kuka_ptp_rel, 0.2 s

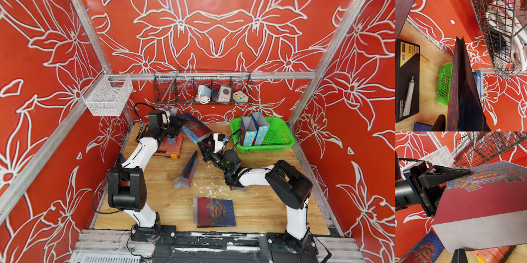R joints 48 114 57 64 -4 35, 359 111 225, 61 78 14, 70 -45 -55, 0. L joints -2 91 72 -7 37 -60, 461 198 267, 71 -61 -34, 11 -39 92, 27. Camera -151 72 881, 67 6 -74, 7 -100 -2

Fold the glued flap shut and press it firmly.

R: PTP_REL {A1 0.07, A2 0.28, A3 0.64, A4 -0.48, A5 0.04, A6 0.29}
L: GRIP(23.8)
